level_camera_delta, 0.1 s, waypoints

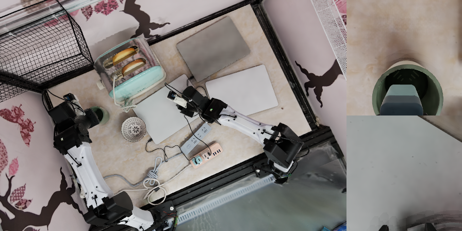R 29 917 125, -53 82 20, 37 1 93, 32. L -351 825 58, -17 92 35, 90 0 44, 26. Camera 959, 0 100 7, 100 0 0

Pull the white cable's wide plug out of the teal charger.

R530450500499500499510 L500530505496499498474
